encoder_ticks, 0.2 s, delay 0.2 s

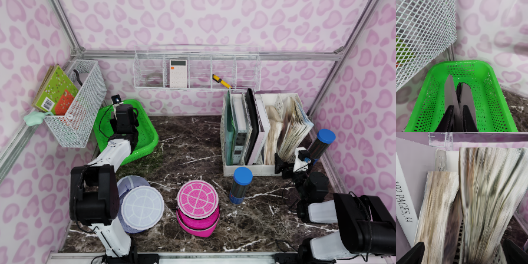R joints -6 85 10 73 -12 -2, 361 -299 163, 99 12 -4, 12 -99 4, 91. L joints 2 101 71 9 -26 -7, 520 392 234, 82 47 -32, 48 -88 -5, 12. Camera -118 60 885, 64 0 -77, 0 -100 -1
1983,3014,2167,2873,1908,2022,91,2068,3195,2856,2155,1751,1973,12

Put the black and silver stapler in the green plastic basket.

1983,3014,2167,2873,1908,2022,91,2144,3392,2972,2229,1781,1952,0
